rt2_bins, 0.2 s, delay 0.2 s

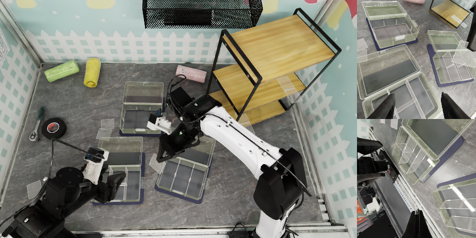R 234 18 167, -36 57 -74, 48 -57 -67, 1. L 195 161 149, 63 -50 -59, -47 -85 23, 63. Camera -5 -3 863, 47 -5 -88, -2 -100 4

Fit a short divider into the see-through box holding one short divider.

0 126 122 124 121 114 138 255 129 146 120 135 138 145 79
